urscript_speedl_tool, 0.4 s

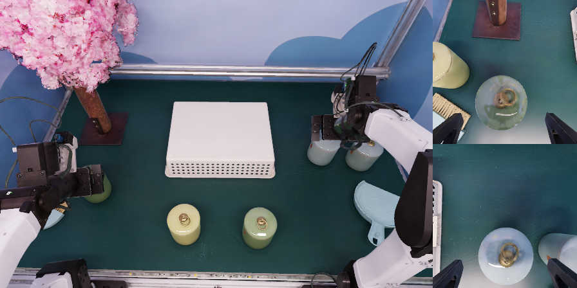R 331 625 511, 6 85 53, 100 -3 -6, 94. L -338 623 365, -7 75 66, 99 0 11, 94. Camera 751, 0 80 60, 100 0 0

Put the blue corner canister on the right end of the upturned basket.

speedl(in_tool([0.000, 0.000, -0.001, 0.00, 0.01, 0.01]), a=5) # right
rq_move(0) # right
speedl(in_tool([0.001, 0.000, -0.002, 0.00, 0.01, 0.00]), a=5) # left
rq_move(0) # left
